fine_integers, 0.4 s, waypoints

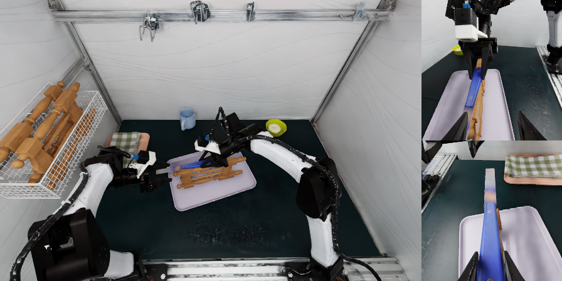R 346 81 178, -15 80 -58, 99 15 -5, 27. L 277 204 226, 23 -95 -22, -97 -23 -1, 57. Camera -58 59 795, 64 -1 -77, -2 -100 0
34580,8102,17799,-15147,-17129,-7294,2655,27655,20365,22637,15587,-12391,12593,5664

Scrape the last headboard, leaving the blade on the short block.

34789,10388,17310,-14129,-17317,-7477,1994,27755,20466,22442,15602,-12297,12529,5792
